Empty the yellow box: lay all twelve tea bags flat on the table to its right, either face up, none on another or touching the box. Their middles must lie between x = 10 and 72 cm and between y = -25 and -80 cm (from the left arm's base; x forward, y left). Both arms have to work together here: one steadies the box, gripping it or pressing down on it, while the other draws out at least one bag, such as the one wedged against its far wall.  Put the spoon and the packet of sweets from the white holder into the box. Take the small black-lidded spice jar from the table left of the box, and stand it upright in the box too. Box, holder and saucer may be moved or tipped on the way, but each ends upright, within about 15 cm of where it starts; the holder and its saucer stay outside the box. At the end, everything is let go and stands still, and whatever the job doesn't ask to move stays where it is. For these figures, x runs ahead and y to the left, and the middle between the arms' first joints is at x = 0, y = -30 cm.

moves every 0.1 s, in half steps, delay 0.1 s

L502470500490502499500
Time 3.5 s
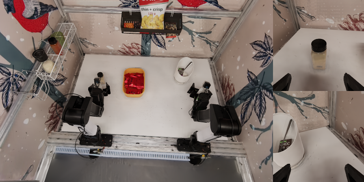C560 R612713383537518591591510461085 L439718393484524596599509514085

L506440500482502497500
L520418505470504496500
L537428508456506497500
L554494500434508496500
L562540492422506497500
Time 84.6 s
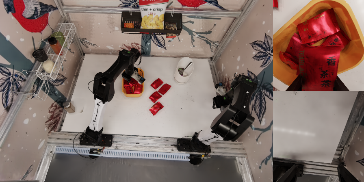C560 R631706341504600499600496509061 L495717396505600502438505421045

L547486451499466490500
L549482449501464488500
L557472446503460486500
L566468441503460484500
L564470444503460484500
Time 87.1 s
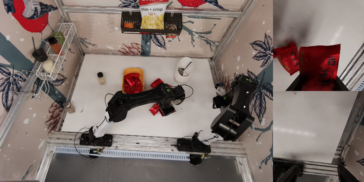C560 R631706341504600499600496509061 L551717337520598503539495408045

L567512457498458494500
L554532464496464502500
L540552475497468512500
L527568482497472518500
L512582493498480524500
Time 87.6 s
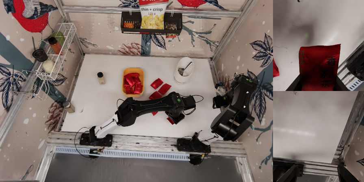C560 R631706341504600499600496509061 L564723328518598503557492418045

L498584498498488526500
L492570505497492522500
L488556507501496516500
L488542507503498508500
L493522509502498504514
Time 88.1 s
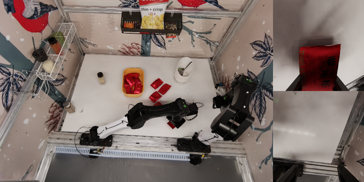C560 R631706341504600499600496509061 L565740326504600501562498422045

L497512508504498500512
L505498510504500496506
L503498510
L503494510
L503494510
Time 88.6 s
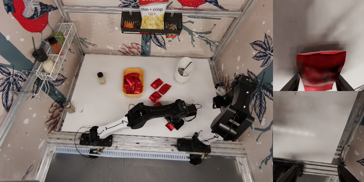C560 R631706341504600499600496509061 L564743326502600501563499422057

L503460508505500490500
L503428508507500482500
L499384512510498471500
L503344518513494459500
L489348545519480461500
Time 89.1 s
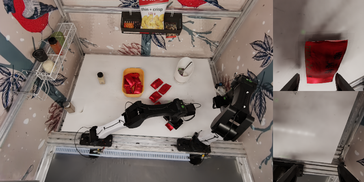C560 R631706341504600499600496509061 L561736326506600503563498422057

L470372568522468468500
L456426587521458483500
L446466594518454493500
L455486579514462497500
L457486573514462499500
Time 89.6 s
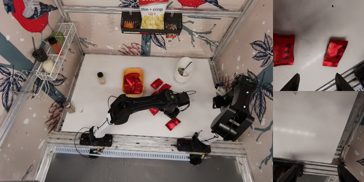C560 R631706341504600499600496509061 L553719337516597516576498435057

L457476573516462497500
L458470569516464495500
L451468573516462495500
L449470576516462497500
L454474569516464497500
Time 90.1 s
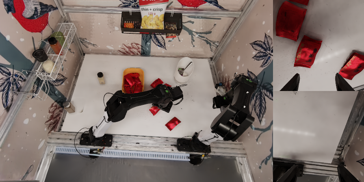C560 R631706341504600499600496509061 L543719351508596526589504455057

L451476571516464499500
L445476572516462501500
L448474566514464499500
L443474570516462501500
L439474570516460503500
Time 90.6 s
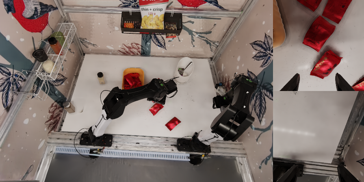C560 R631706341504600499600496509061 L534719364500594533597509476057

L442476564514464503500
L438476566514464503500
L437476570514462505500
L442478564514466505500
L440478568514464505500
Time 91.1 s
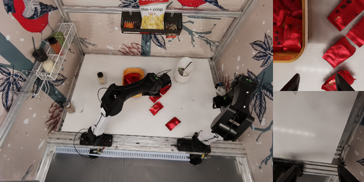C560 R631706341504600499600496509061 L523717376489592538599512499057

L441484570514462505500
L446488564512464505500
L442496568513462509500
L438502568511462511500
L442504562511466511500
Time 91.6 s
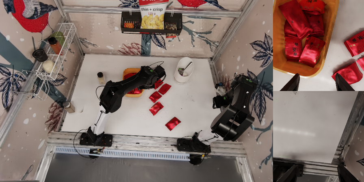C560 R631706341504600499600496509061 L514714389479589542597512522057

L436500564511462511500
L432498567511460511500
L440498560511464509500
L438500556509466511500
L441502548507470512500
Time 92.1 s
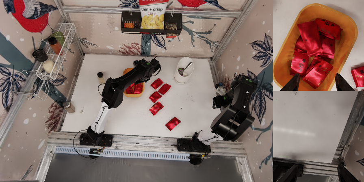C560 R631706341504600499600496509061 L504714401468585542589512544057

L449502545507472512500
L452502537505476512500
L462504525503480510500
L465504518501484510500
L469504516501486510500
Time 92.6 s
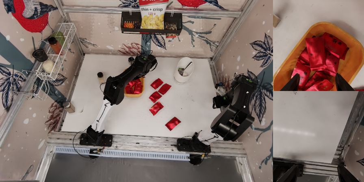C560 R631706341504600499600496509061 L499714409461583540582512556057

L469504516501488510500
L469506516501488510500
L469506514501488510500
L471504516501488508500
L471506516501488508500
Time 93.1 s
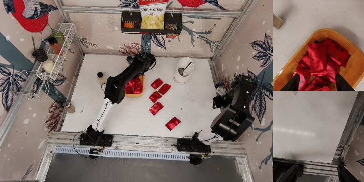C560 R631706341504600499600496509061 L496714412458582539579512561057

L475506512499492508500
L478506505499494508500
L482506501497496508500
L484506501499496508500
L486506501499498508500
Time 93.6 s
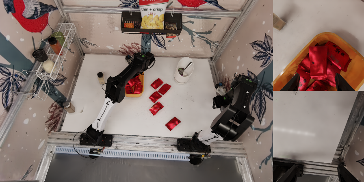C560 R631706341504600499600496509061 L494713413456582538577511563057

L486508501499498508500
L488508501498498506500
L490508501498498506500
L492504501
hold
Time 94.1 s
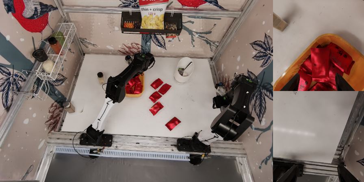C560 R631706341504600499600496509061 L493715413453580537576515564057

L500496502
L502496502
L502496502
L502496502
hold
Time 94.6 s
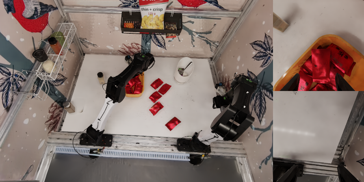C560 R631706341504600499600496509061 L493714413453580537575515564057

hold
hold
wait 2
L504526496489498489500
L508552493479496479500
L513578491470494470500
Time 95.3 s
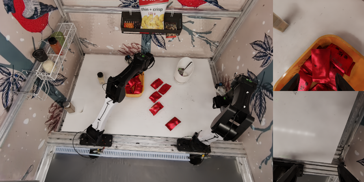C560 R631706341504600499600496509061 L492715413454582535575514565057

L517594489464494464500
L517596491468496468500
L516590495474500474500
L512574497483504481500
L510562497489506487500
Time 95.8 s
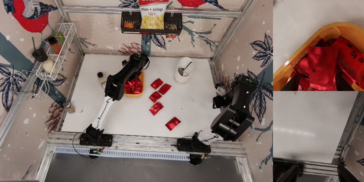C560 R631706341504600499600496509061 L491731413464592518573515567057

L512542499493506490495
L514522501497506490495
L514508501497504492495
L510506497498504494495
L508504495498504494495
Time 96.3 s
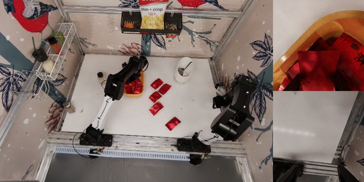C560 R631706341504600499600496509061 L491736413466593517574515566050

L508506495498504494495
L508502495498504496495
L506494498498502496495
L506492498500500496495
L504490500500500498495
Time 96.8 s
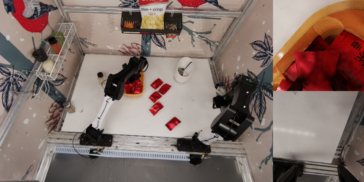C560 R631706341504600499600496509061 L492738413468593516575515565042

L502490500500500498495
L502490502502500500495
L500492502502500500495
L506468498502500498508
L512444493502500494500
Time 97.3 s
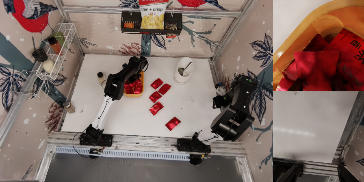C560 R631706341504600499600496509061 L492737412469594515575514565041

L512426493503502482500
L507422487502502470500
L501422486499504460500
L500422496503504454500
L502434504505504454500
